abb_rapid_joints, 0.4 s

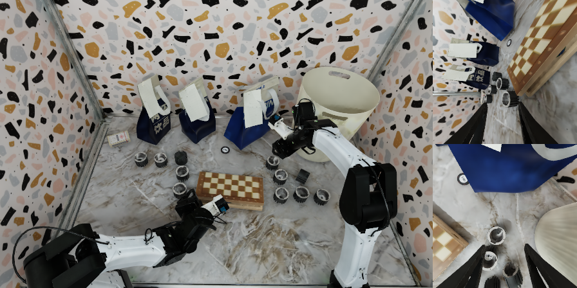R joints 9 117 97 -44 -9 -27, 487 -201 117, 42 22 -88, 60 -79 9, 66. L joints -56 80 25 21 -47 37, 279 109 107, 92 -6 -38, -37 -42 -83, 49. Camera -109 53 868, 63 -1 -78, 0 -100 2
T_ROB_R: MoveAbsJ [9.1,116.5,97.1,-43.6,-8.6,-27.3], vmax, fine, tool0;
T_ROB_R: g_MoveTo 65.5;
T_ROB_L: MoveAbsJ [-56.1,79.8,24.7,20.6,-47.1,37.4], vmax, fine, tool0;
T_ROB_L: g_MoveTo 49.2;

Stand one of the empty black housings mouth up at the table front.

T_ROB_R: MoveAbsJ [10.3,124.5,100.1,-45.9,-10.6,-32.2], vmax, fine, tool0;
T_ROB_R: g_MoveTo 64.9;
T_ROB_L: MoveAbsJ [-64.2,85.9,35.4,6.8,-50.6,48.6], vmax, fine, tool0;
T_ROB_L: g_MoveTo 48.2;
